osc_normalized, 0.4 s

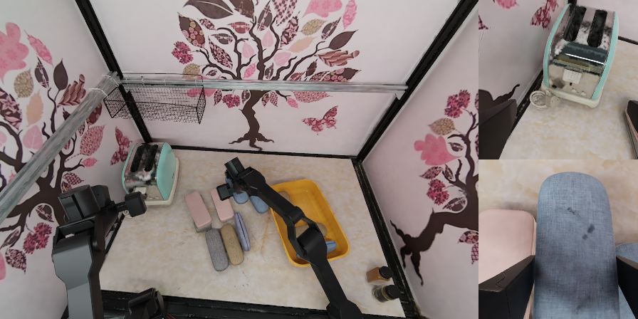R 464 65 85, 46 24 -86, 47 -88 0, 57. L 242 411 316, 73 31 -61, 40 -92 0, 86. Camera -43 18 885, 64 4 -77, 6 -100 0

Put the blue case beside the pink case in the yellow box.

[0.001, 0.004, 0.040, 0.000, 0.000, 0.000, 0.05, 0.000, 0.000, 0.000, 0.000, 0.000, 0.000, -1.00]
